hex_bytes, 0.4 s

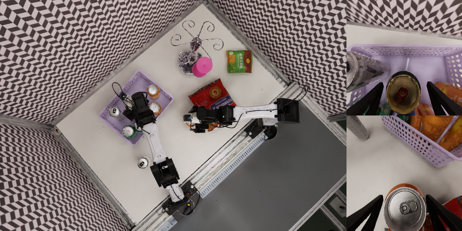R 96 1292 151, -62 78 -4, -7 0 100, 84. L -216 1270 235, -51 77 39, 61 0 79, 84. Camera 1382, 0 99 14, 100 0 0

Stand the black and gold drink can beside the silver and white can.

8008008008008008000F27FC7FF8078168067FE0D5
